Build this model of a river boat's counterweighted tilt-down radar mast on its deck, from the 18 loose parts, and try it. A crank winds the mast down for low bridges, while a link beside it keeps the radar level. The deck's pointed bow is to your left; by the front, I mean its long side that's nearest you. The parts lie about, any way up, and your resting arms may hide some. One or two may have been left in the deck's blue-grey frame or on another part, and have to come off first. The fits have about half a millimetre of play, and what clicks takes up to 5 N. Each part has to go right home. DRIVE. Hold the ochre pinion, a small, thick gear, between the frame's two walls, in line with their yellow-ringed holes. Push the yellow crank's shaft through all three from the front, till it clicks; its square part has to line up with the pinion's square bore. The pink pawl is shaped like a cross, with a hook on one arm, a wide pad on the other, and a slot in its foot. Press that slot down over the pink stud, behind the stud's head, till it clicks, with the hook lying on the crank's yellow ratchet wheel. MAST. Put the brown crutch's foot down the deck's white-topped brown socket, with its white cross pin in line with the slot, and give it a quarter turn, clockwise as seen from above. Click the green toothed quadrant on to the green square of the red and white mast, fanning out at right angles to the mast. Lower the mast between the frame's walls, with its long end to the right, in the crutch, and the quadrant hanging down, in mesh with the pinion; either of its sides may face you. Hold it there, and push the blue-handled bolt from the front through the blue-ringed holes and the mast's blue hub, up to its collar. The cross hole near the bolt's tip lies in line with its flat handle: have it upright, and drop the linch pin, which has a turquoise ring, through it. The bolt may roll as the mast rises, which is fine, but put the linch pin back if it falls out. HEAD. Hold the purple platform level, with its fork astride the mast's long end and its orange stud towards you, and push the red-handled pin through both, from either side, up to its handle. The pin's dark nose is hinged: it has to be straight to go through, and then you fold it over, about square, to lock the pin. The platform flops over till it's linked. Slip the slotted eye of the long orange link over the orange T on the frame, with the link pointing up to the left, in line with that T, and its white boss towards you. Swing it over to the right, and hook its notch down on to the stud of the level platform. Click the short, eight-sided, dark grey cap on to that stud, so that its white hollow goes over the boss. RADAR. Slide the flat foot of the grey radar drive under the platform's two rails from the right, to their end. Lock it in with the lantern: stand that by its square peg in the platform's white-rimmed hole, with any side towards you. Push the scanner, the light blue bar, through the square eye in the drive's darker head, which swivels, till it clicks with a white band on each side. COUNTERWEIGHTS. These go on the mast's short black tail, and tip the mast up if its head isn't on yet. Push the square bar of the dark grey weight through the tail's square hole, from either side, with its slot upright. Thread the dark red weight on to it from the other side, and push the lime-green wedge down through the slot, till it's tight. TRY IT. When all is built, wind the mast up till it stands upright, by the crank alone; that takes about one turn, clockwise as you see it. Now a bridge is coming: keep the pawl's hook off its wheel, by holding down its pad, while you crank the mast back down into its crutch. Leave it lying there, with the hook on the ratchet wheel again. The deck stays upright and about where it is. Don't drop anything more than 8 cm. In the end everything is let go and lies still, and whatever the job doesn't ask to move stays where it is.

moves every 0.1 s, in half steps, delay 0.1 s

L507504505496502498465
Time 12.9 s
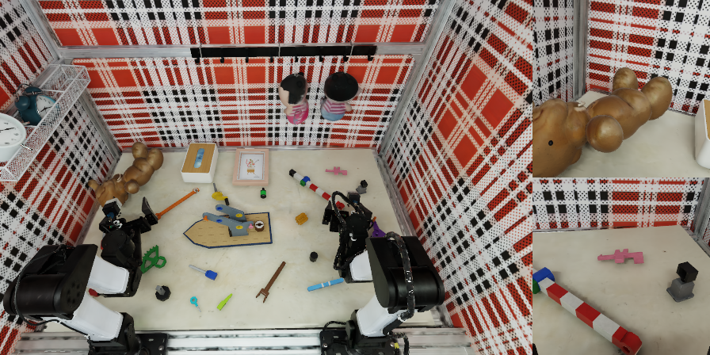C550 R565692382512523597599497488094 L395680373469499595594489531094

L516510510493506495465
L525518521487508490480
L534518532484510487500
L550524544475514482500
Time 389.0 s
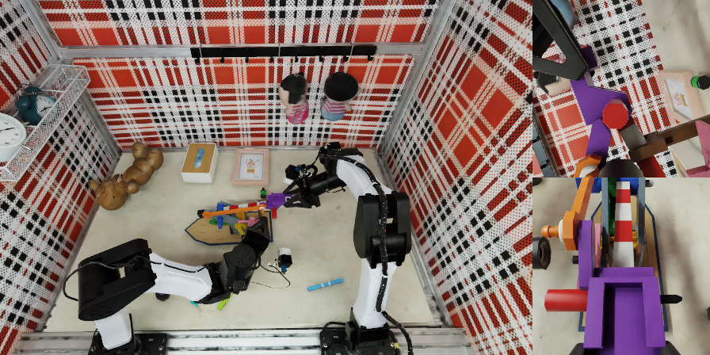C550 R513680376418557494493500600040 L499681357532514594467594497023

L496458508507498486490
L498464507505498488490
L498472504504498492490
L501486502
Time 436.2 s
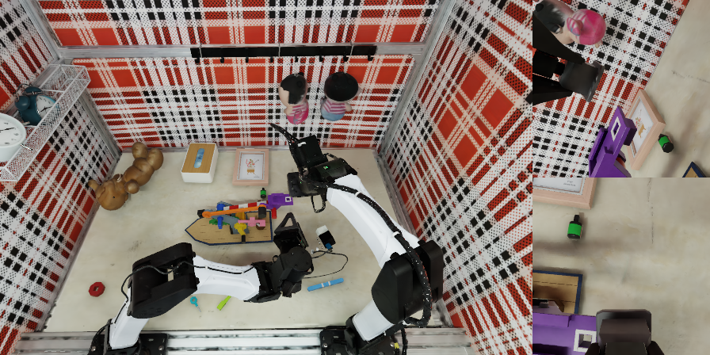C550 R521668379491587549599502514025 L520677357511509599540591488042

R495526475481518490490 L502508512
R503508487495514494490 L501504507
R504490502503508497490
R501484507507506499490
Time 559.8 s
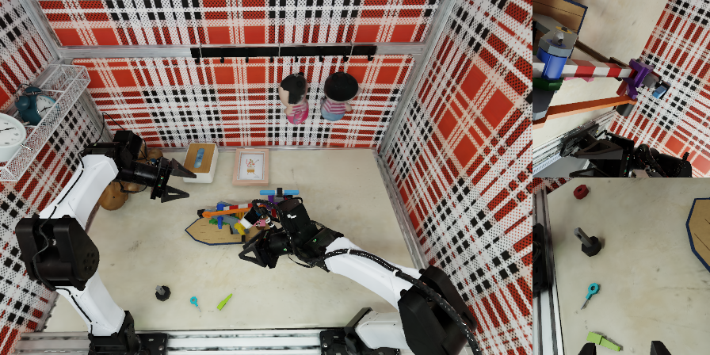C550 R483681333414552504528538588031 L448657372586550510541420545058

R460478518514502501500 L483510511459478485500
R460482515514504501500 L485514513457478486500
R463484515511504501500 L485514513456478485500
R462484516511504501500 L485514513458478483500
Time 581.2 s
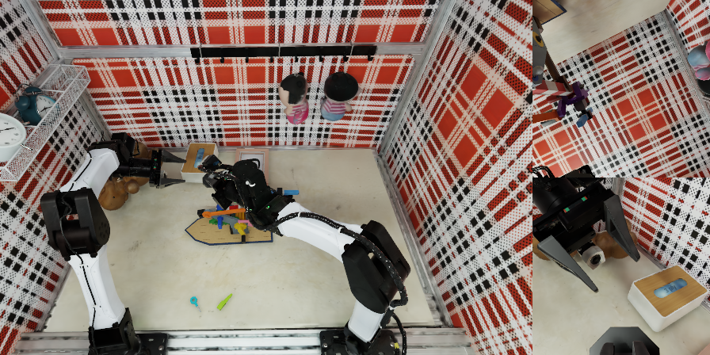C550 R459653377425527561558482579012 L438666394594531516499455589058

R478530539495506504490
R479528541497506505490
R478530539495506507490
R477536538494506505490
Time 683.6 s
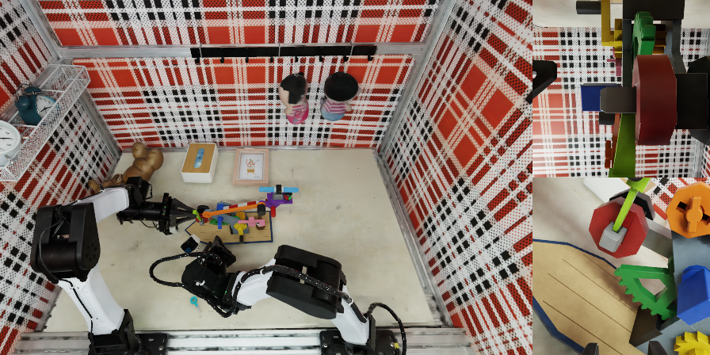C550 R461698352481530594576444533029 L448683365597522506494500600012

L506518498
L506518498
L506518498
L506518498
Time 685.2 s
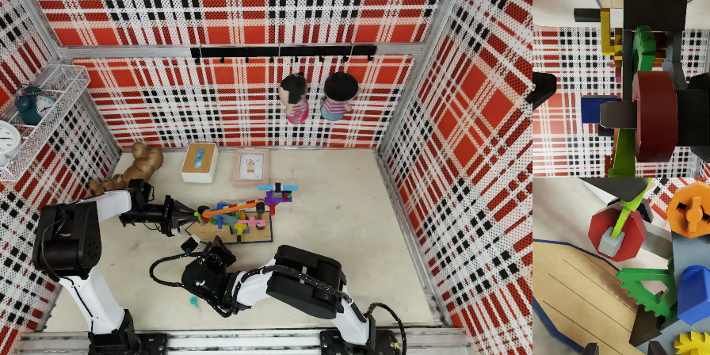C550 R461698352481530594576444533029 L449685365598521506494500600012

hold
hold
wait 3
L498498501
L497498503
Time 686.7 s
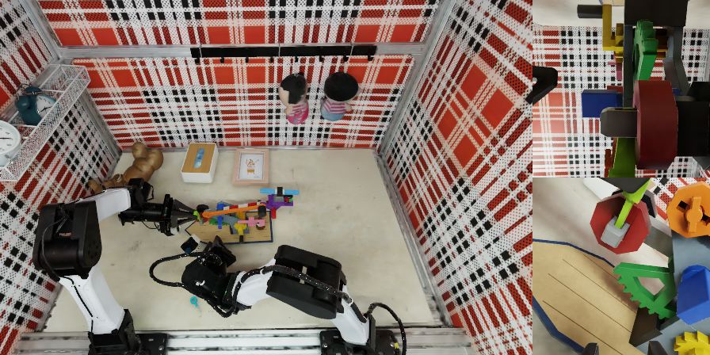C550 R461698352481530594576444533029 L448684365598521505494501600012

L496496501
L496496501
L498496501
L498498501
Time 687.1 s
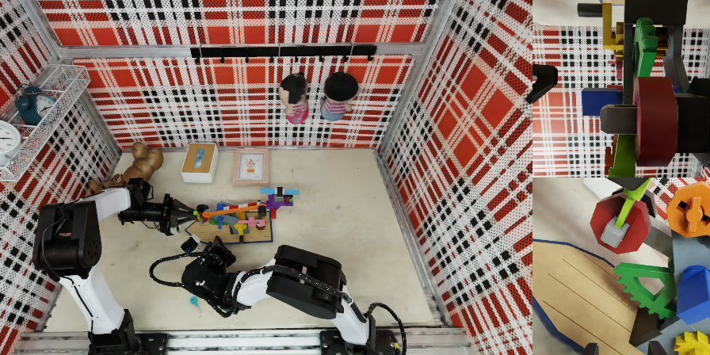C550 R461698352481530594576444533029 L448684365598521505494501600012

L497498503
L498498501
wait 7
R499496496500498500471
R498492491500496500472
R496486485498492501489
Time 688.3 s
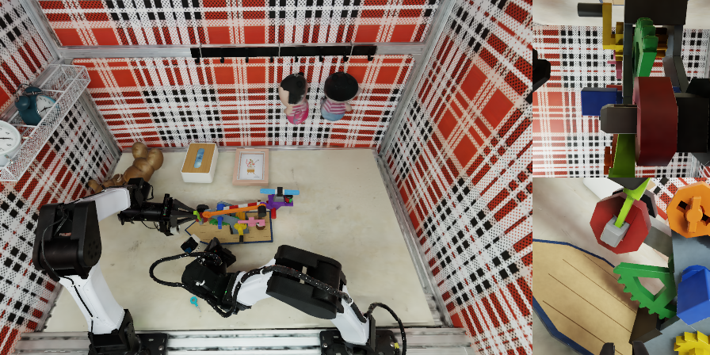C550 R461698352481530593576444533006 L448683365598521505494501600012

R493480480498490501500
R490474475497486503500
R490474472498486501500
R491480471496484498500
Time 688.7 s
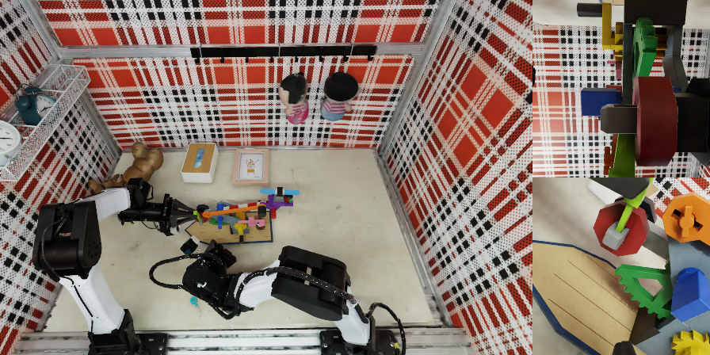C550 R460696350478530593575444536000 L448684365598521505494501600012

R490486469495482497500
R490488466493480495500
R491488464493478495500
R491490461493478495500
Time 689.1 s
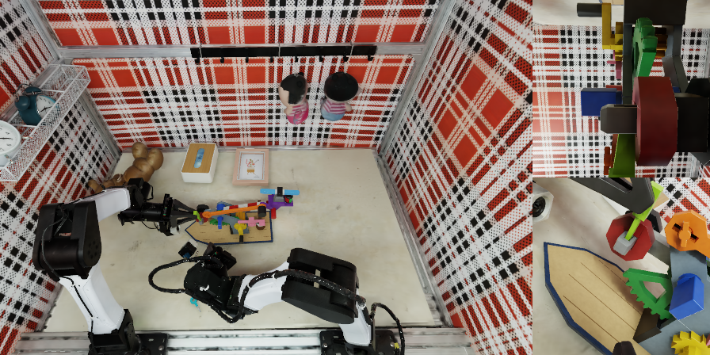C550 R460693345470533590571444544000 L448684365598521506494501600012

R490490459493476495500
R490492459494476492500
R490492459494476492500
R491494461494476492500
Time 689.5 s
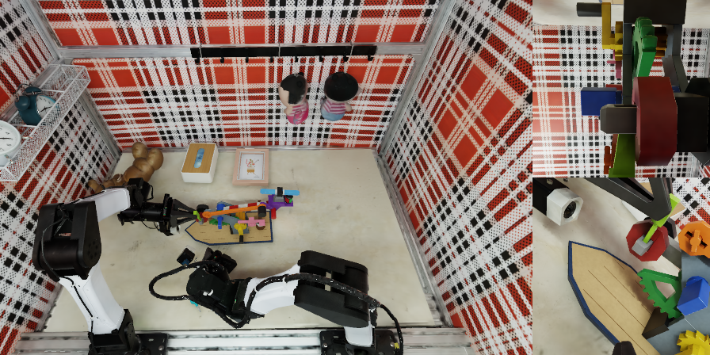C550 R459691341463535586565444551000 L448683365598521506494501600012

R492496460494476492500
R494496458492474491500
R494496458492474491500
R495496457492474494500
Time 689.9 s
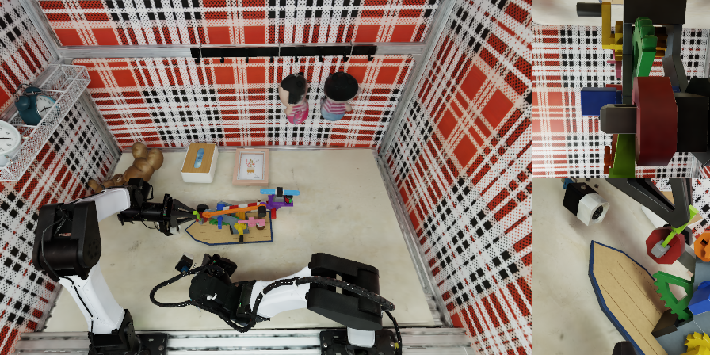C550 R458690336455539581558444559000 L448683365598521506494501600012

R495496457494474492500
R497498456492474491500
R495496457492474491500
R498494457494474492500
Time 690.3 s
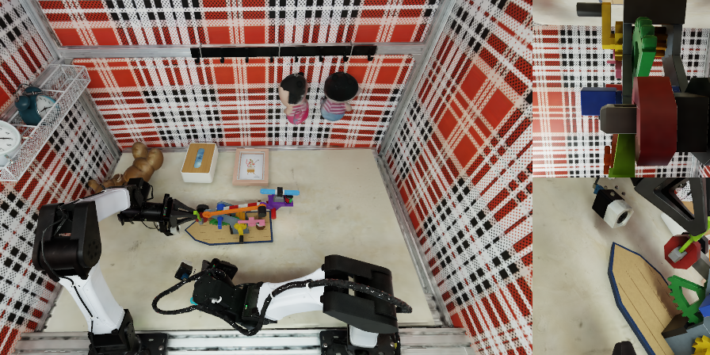C550 R458689330448542574549444567000 L448683365598521506494501600012

R498494457495474491500
R498494457495476491500
R498492457495476491500
R501488460496476493500
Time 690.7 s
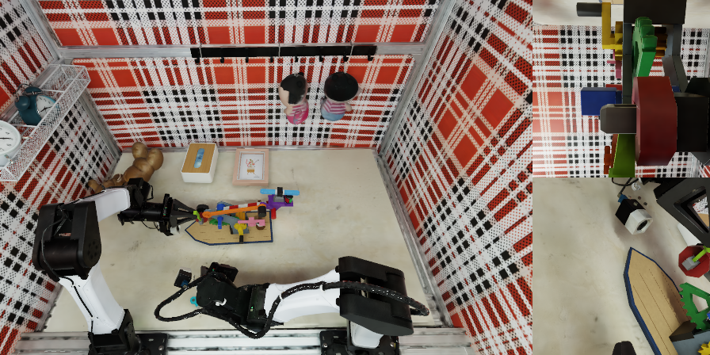C550 R457686324441546566539444573000 L448683365598521506494501600012

R503486463498476491500
R503484466499478493500
R502482467499478493500
R501480470502480493500
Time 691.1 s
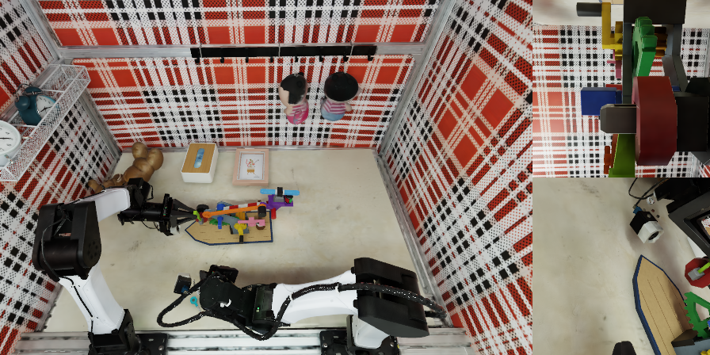C550 R458683320436547561531444577000 L448683365598521506494501600012

R502478475502482493500
R502476477503484495500
R502472480503484495500
R500466484503486497500
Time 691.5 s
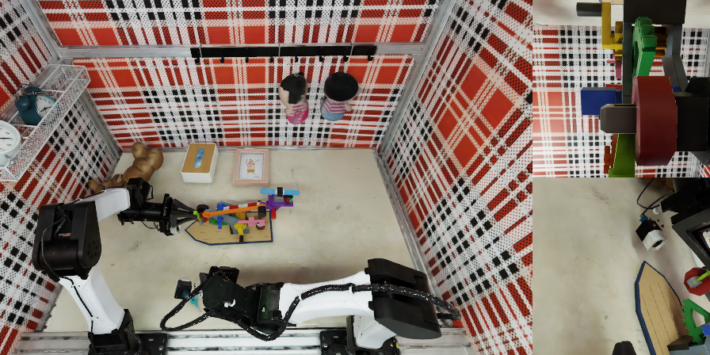C550 R459679318433548557525442577000 L448683365598521506494501600012

R498460486504486499500
R495456491506490501500
R495450497507492502500
R493446501505494503500
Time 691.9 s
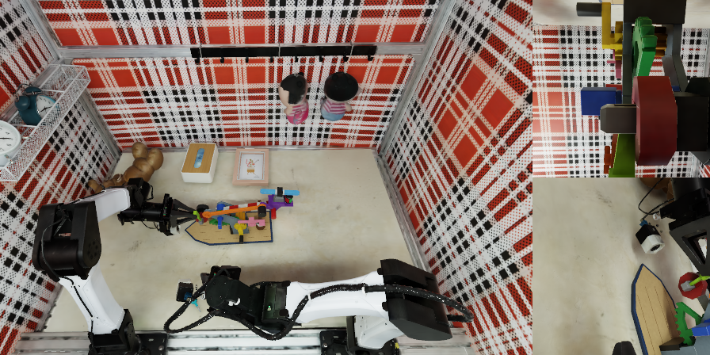C550 R460676317432548556520440577000 L448683365598521506494501600012

R494446499505494503500
R496446501505494503500
R496448501508494504500
R497448503508496504500
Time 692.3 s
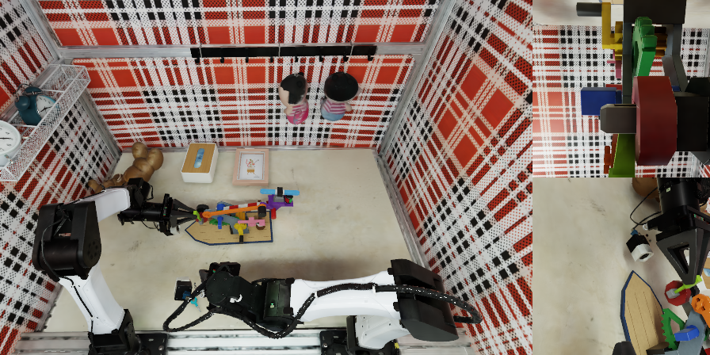C550 R460671317431546556519437575000 L448683365598521506494501600012

R498448504508496504500
R498446507507498505500
R500444510507500505500
R500444513507500505500
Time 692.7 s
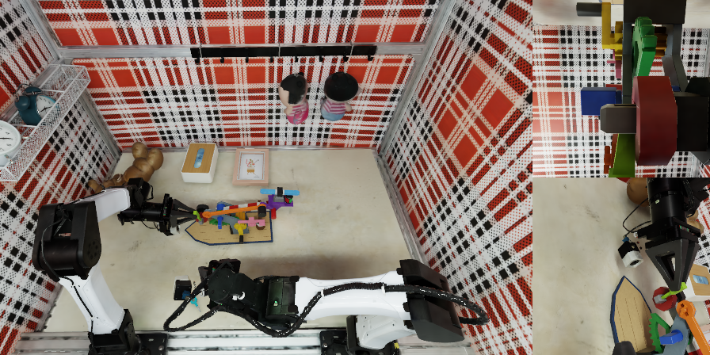C550 R461666317430544556517434574000 L448683365598521506494501600012

R502446514508502504500
R504446515508502504500
R504446515509502505500
R506444516509504505500
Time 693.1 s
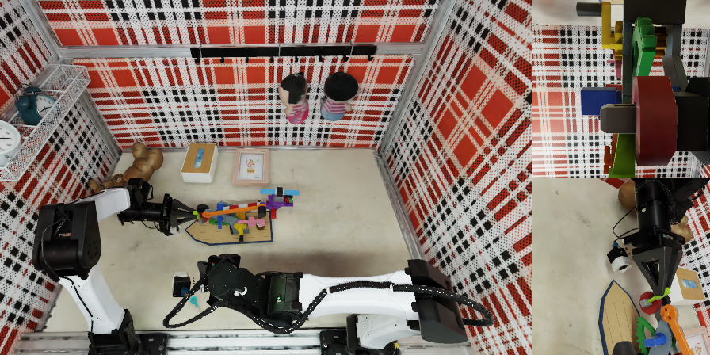C550 R461660318429542557517432571000 L448683365598521506494501600012

R507444518509504505500
R507442518509506505500
R508444519509506505500
R511444519509506505500
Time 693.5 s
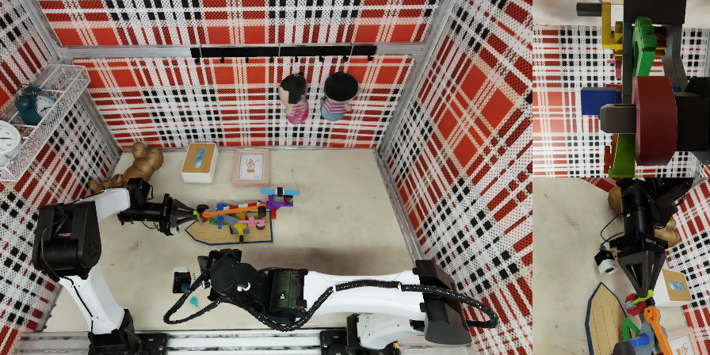C550 R462655320429539559518429568000 L448683365598521506494501600012

R512444521508506504500
R512444521508508504500
R511444519508508506500
R511446519509508505500
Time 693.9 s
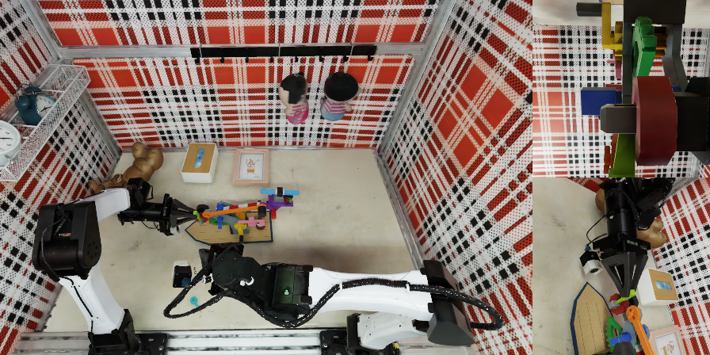C550 R463649322430537562520427566000 L448683365598521506494501600012

R514448520508508504500
R514444520509508505500
R514442520508508506500
R514444520509508505500
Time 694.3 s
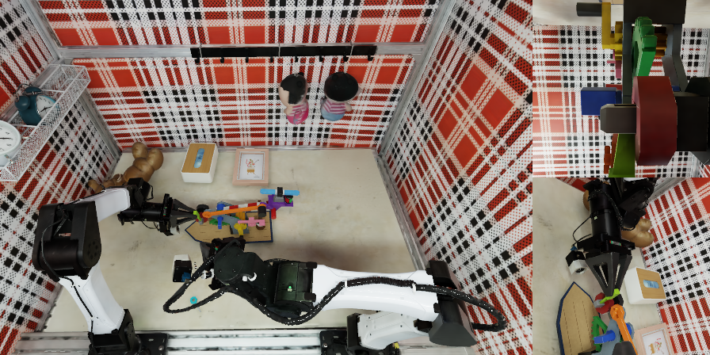C550 R465645323432535564521425563000 L448683365598521506494501600012

R514444520509508505500
R517446520508508504500
R517446520508508504500
R519446520507508505500
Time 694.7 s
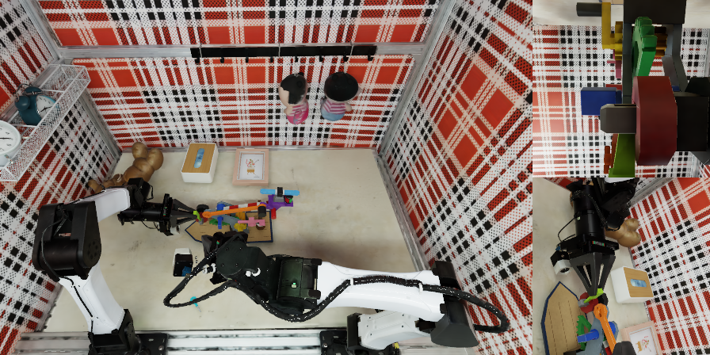C550 R466640326433532567523423559000 L448683365598521506494501600012

R519446520508508504500
R519448520508508504500
R518448519508508504500
R520448517508508504500
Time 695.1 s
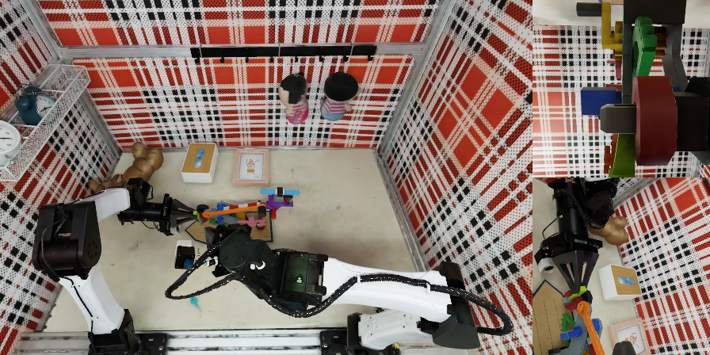C550 R468635327435530570525421557000 L448683365598521506494501600012

R521448519508510504500
R521448519509510505500
R521446519508510506500
R521448519507510505500
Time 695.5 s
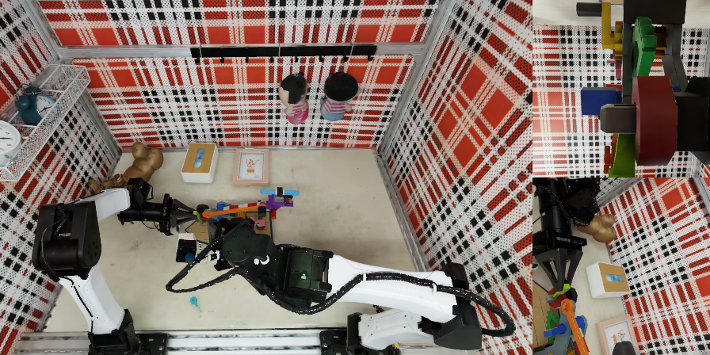C550 R471630330437527573526419553000 L448683365598521506494501600012

R522446521507510505500
R524446519508510504500
R525450518508510504500
R525452518508510504500
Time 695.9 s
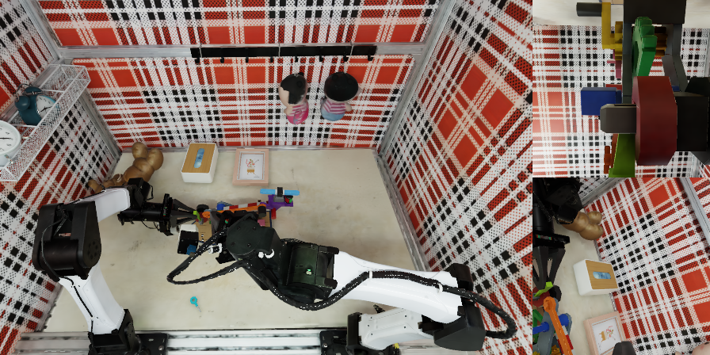C550 R473626331439525575528418550000 L448683365598521506494501600012

R525450518508510504500
R520458515505508503500
R516466510503506503500
R511476507
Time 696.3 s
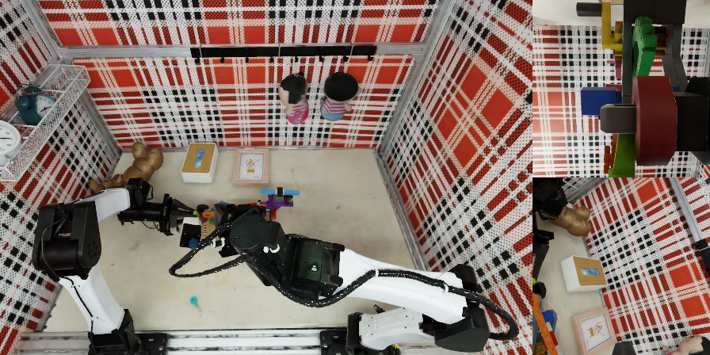C550 R475622333442523578530417547000 L448683365598521506494501600012

R509480505
R508480506
R507478505502502506500
R507480505502502506500
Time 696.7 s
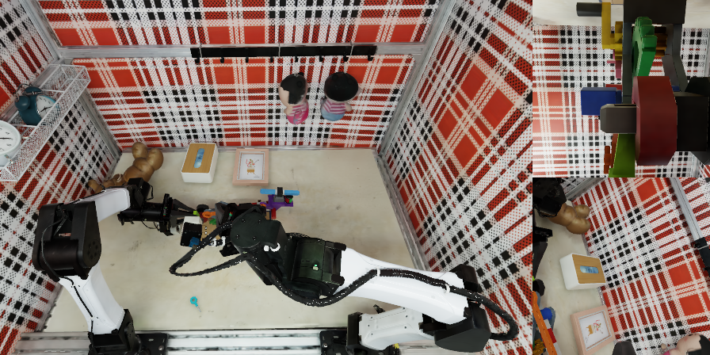C550 R476621333442523578529417547000 L448683365598521506494501600012

R503486503
R501490502
R498492501
R498496501
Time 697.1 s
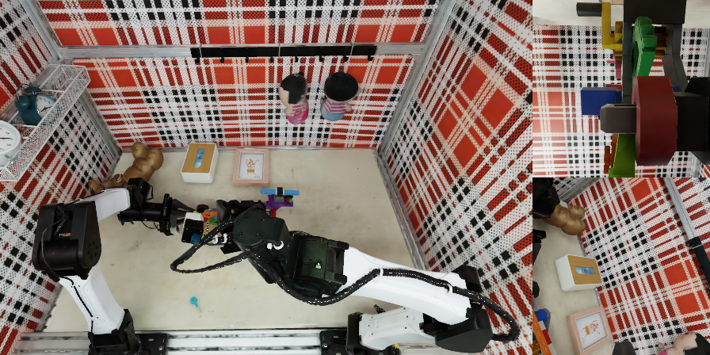C550 R476620334442522579531417546000 L448683365598521506494501600012

hold
hold
hold
hold
hold
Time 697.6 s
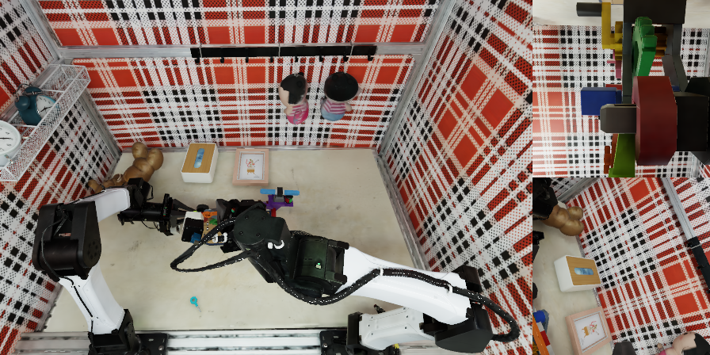C550 R476619334442521579532417545000 L448683365598521506494501600012

R504492502502502499500
R511484507503504497500
R516478510503506497500
R520480512505508496500
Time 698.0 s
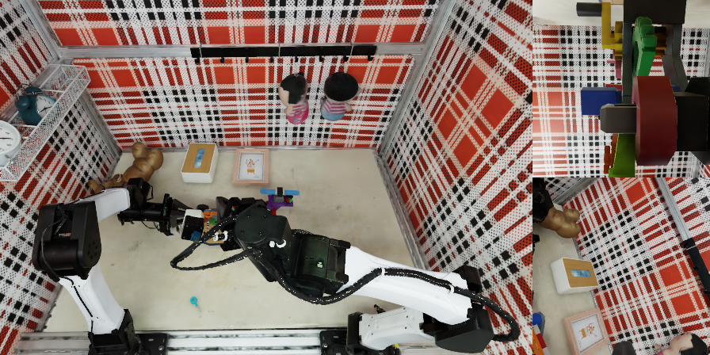C550 R477616334443519580533417544000 L448683365598521506494501600012

R521486513505508493500
R521488513505508491500
R523486512504508492500
R523484512504508492500
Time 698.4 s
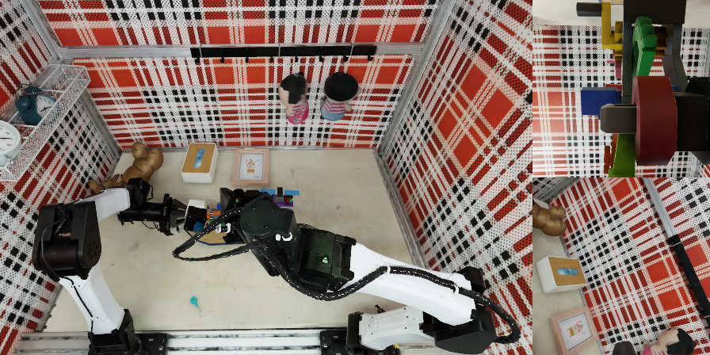C550 R480611337446516583536416540000 L448683365598521506494501600012

R523486512502508490500
R523490512504508489500
R523490512503510487500
R523494512503510487500
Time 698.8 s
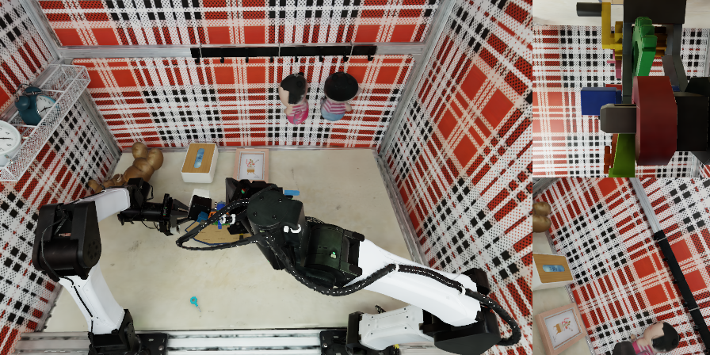C550 R483607338449514585537415537000 L448683365598521506494501600012

R523494512503510487500
R520496515501510486500
R520498515501508486500
R518496516501508486500
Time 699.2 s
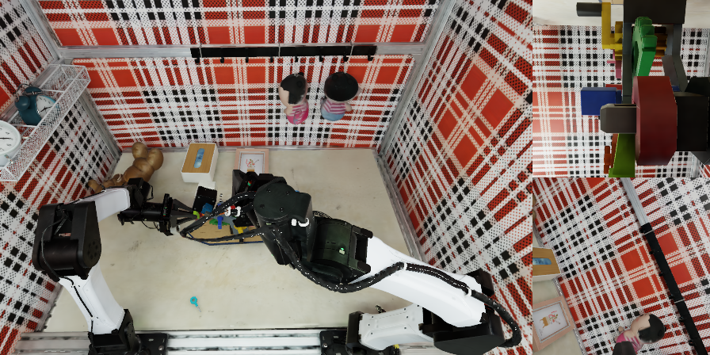C550 R487602340453513587538413533000 L448683365598521506494501600012

R516502516500508484500
R514504514500508484500
R513504515502510483500
R511506517500510482500
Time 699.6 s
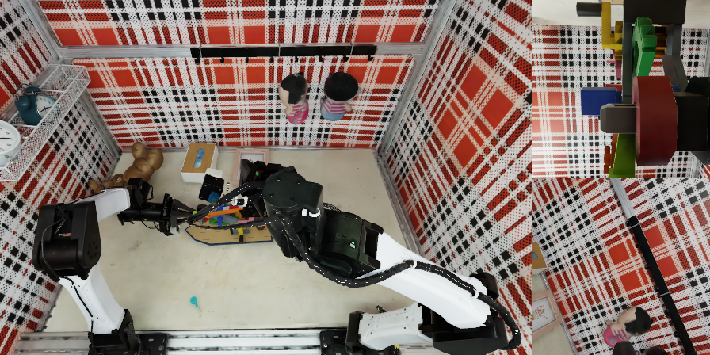C550 R491597342457511589538412529000 L448683365598521506494501600012

R511506519499510480500
R512506521499510480500
R514506520499510480500
R513508518498510478500
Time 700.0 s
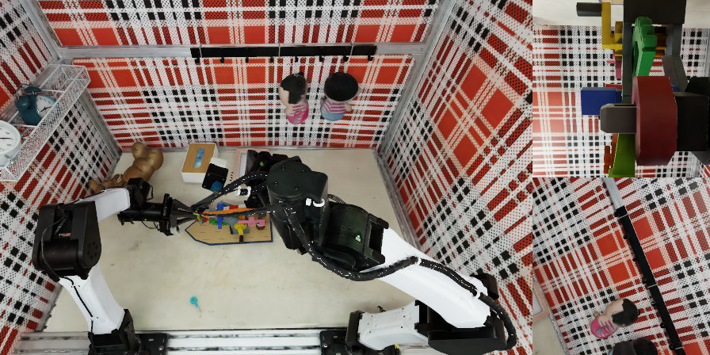C550 R495593345462510592537411525000 L448683365598521506494501600012

R509510521496508477500
R508514525495508475500
R504520530494508471500
R500526531492508468500
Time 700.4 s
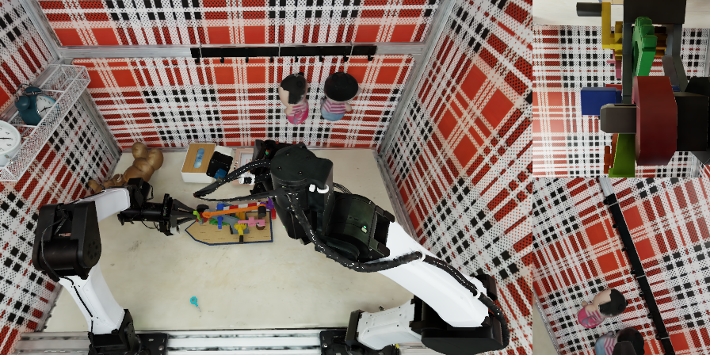C550 R498590348467511594534409523000 L448683365598521506494501600012

R491534530490504466500
R486542530489502468500
R482550528486500467500
R476552528484496469500
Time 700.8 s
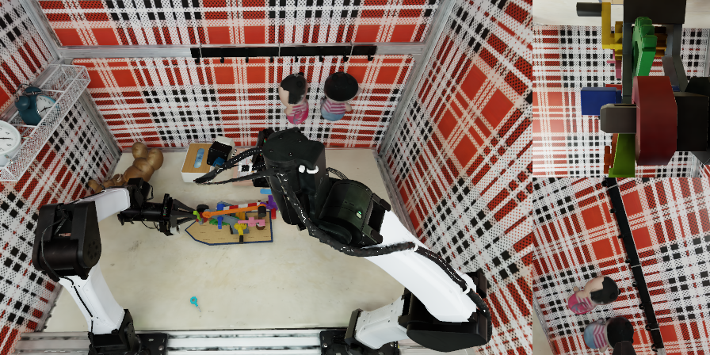C550 R499590353473516595527406523000 L448683365598521506494501600012

R474554525484494472500
R471558521483494473500
R470560517482492476500
R468558518482492478500
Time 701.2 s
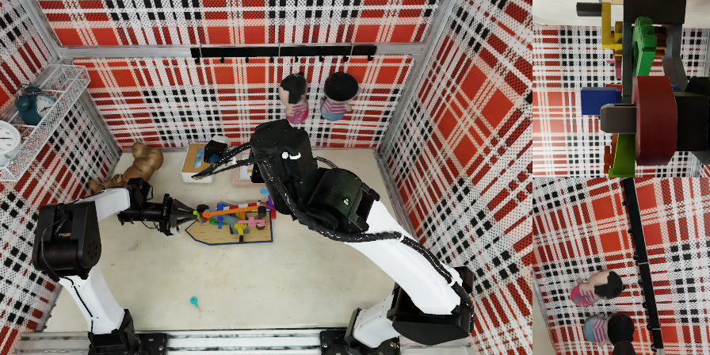C550 R497593357475522594518405527000 L448683365598521506494501600012

R470560517482492478500
R470558517482492478500
R472560516482492478500
R472562516482492481500
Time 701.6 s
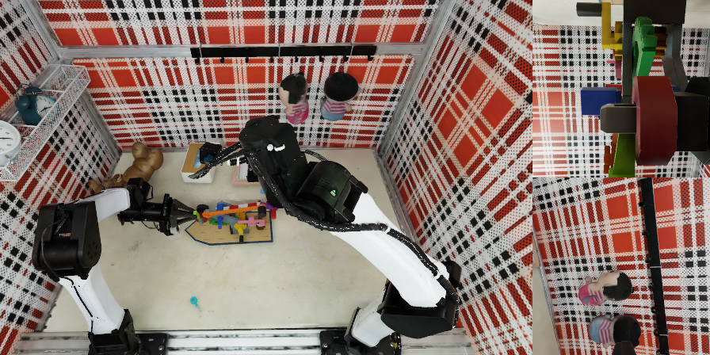C550 R495597360476528593512406532000 L448683365598521506494501600012

R473562515482492481500
R472562513480492483500
R473562512482492484500
R473562512482492484500
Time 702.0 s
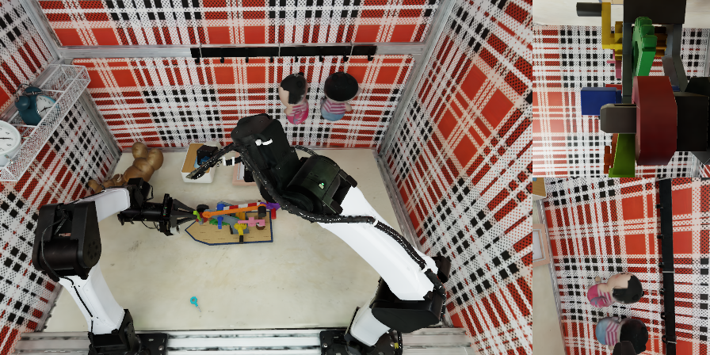C550 R492602362476534591507407537000 L448683365598521506494501600012

R475564510479492484500
R473566512479492484500
R473566512479494484500
R475568510479494484500
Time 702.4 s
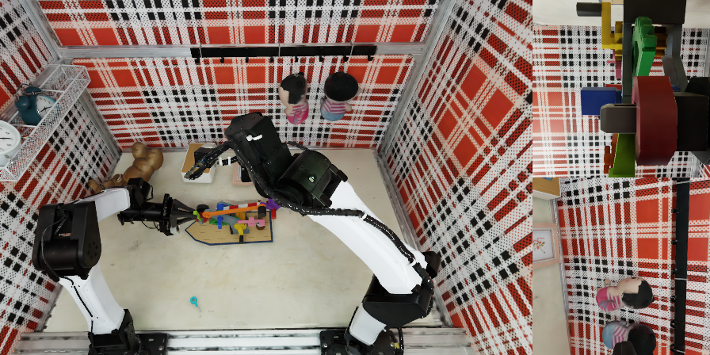C550 R490606365475540588502409542000 L448683365598521506494501600012

R476566509480494485500
R478568508479494487500
R480568507479494487500
R480568507477494488500
